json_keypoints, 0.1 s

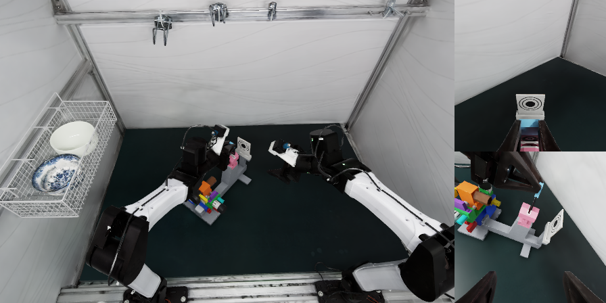R 345 -89 247, 49 70 -52, 87 -41 28, 71. L 423 56 249, 74 -63 -23, -65 -76 0, 21. Camera -129 82 875, 64 -2 -77, -4 -100 -1
{"right": {"points": [286.1, -172.7, 309.1, 305.9, -70.5, 234.1, 384.7, -107.7, 259.1]}, "left": {"points": [334.5, 132.2, 276.7, 409.8, 40.7, 248.9, 436.3, 71.6, 248.9]}}

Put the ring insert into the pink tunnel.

{"right": {"points": [286.0, -172.6, 309.2, 305.0, -70.1, 234.1, 385.0, -107.6, 259.3]}, "left": {"points": [334.3, 132.0, 278.9, 414.3, 45.0, 253.1, 433.3, 67.4, 253.4]}}
